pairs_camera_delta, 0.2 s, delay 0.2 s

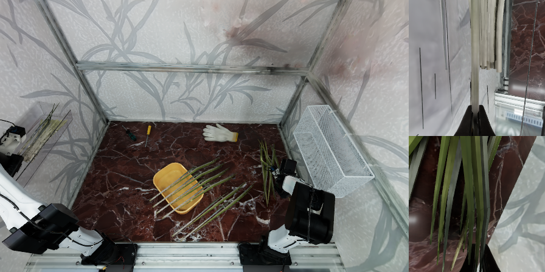R 421 264 912, 51 38 77, 76 -61 -20, 6. L -615 100 584, -43 32 84, 89 30 34, 6. Camera 895, 3 -64 -77

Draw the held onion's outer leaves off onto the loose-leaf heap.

R: position x=+8 y=-1 z=+5 rotation rx=+1.6 ry=+0.7 rz=-1.5 grip=-1 | L: position x=-5 y=+7 z=+5 rotation rx=-3.4 ry=-0.9 rz=-0.7 grip=-2
